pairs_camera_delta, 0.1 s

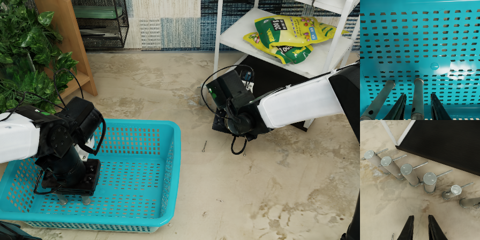R 133 0 899, 6 -2 100, 97 23 -5, 22. L -208 150 775, 3 55 84, 100 6 -7, 36. Camera 713, -2 -69 -72

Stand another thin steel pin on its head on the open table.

R: position x=-58 y=+39 z=-8 rotation rx=-25.0 ry=+2.1 rz=+11.6 grip=-1 | L: position x=-1 y=+2 z=-1 rotation rx=-0.4 ry=+0.0 rz=+0.0 grip=-6
